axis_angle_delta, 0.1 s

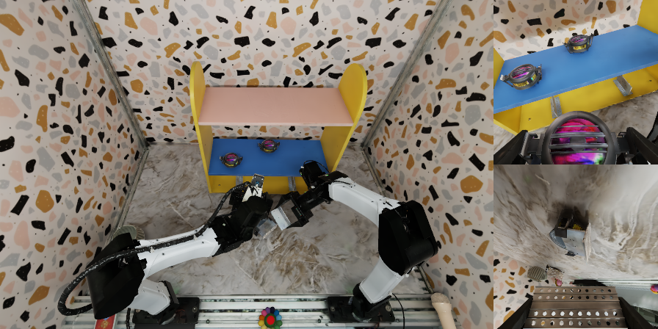R 274 -80 117, -11 64 -76, -81 -50 -30, 75. L 313 32 223, 92 -20 -34, -25 -96 -14, 86. Camera -116 65 880, 64 -1 -77, -1 -100 1

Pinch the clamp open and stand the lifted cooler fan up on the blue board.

right position: 0.8 -1.6 0.1; rotation: 0.68 0.35 -0.65 7.8; gripper: 6.5
left position: 3.9 -1.5 0.5; rotation: -0.62 -0.25 0.75 7.8; gripper: 7.9
